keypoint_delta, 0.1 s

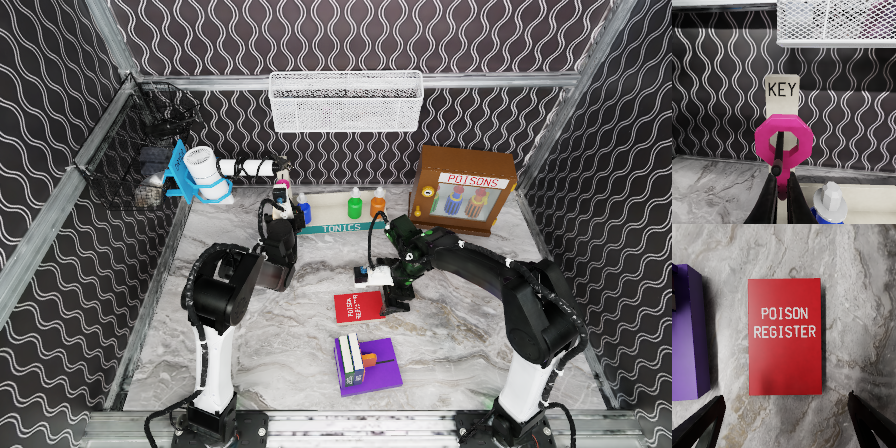R 108 813 418, -42 91 -4, -10 0 100, 93. L -146 706 659, -9 -9 99, 100 -1 9, 8. Camera 888, -1 78 62, 100 1 0

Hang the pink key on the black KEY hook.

R500500500500501495499501504 L498504507491501500507501501
